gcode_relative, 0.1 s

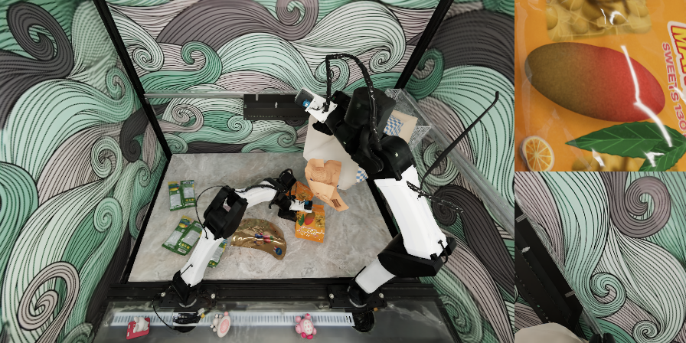R 362 -116 592, 98 19 -3, 12 -47 87, 3. L 313 -119 43, -13 -58 -81, -95 30 -6, 37. Camera -153 60 887, 65 0 -76, 0 -100 0

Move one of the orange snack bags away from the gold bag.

T1 G91 G1 X0.0 Y0.0 Z0.0 A0.0 B0.0 C0.0 S0.0
T2 G91 G1 X-5.5 Y-12.6 Z0.2 A-1.8 B0.5 C0.5 S36.6
